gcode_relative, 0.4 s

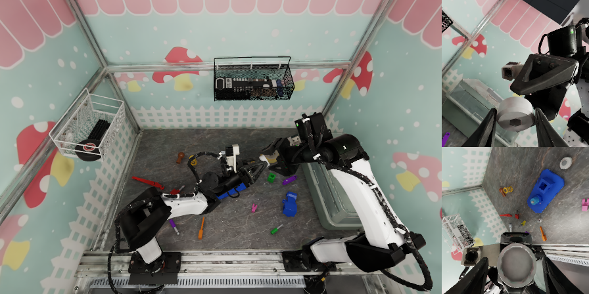R 257 -116 351, 34 61 -72, -49 -54 -69, 63. L 256 -98 337, 33 -85 41, -80 -2 59, 43. Camera -115 47 883, 63 -1 -78, -1 -100 0

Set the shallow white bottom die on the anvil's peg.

T1 G91 G1 X-0.6 Y4.7 Z-7.9 A-0.1 B1.0 C0.3 S63.6
T2 G91 G1 X0.8 Y0.1 Z0.3 A-0.1 B0.0 C0.2 S31.3
